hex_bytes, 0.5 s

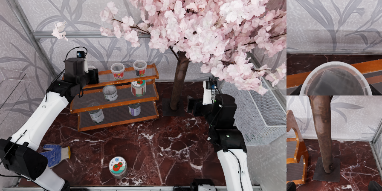R 241 542 432, -6 36 93, 100 -1 6, 92. L -268 546 594, -2 47 88, 100 -1 2, 70. Camera 887, 0 77 63, 100 0 0

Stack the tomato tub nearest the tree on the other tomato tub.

7485B59628BC8467CF0108B27FE79F8008027FF503
